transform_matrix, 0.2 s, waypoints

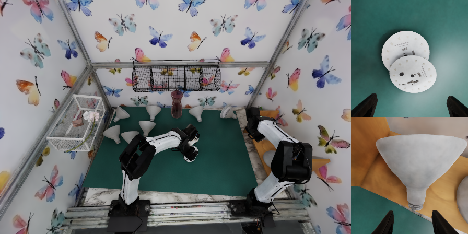R 365 -425 143, 24 -56 -79, -92 -40 0, 52. L 283 0 68, 12 -28 -95, -71 -69 11, 92. Camera -149 81 885, 66 0 -75, 0 -100 1
right matrix: 0.315 -0.918 0.241 0.365 -0.728 -0.397 -0.558 -0.425 0.608 0.000 -0.794 0.143; gripper: 0.052
left matrix: 0.688 -0.714 0.125 0.283 -0.667 -0.691 -0.277 0.000 0.285 0.108 -0.953 0.068; gripper: 0.092

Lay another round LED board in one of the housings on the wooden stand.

right matrix: 0.290 -0.928 0.232 0.360 -0.716 -0.371 -0.591 -0.432 0.635 0.005 -0.772 0.147
left matrix: 0.688 -0.715 0.126 0.283 -0.667 -0.691 -0.279 0.000 0.286 0.108 -0.952 0.068
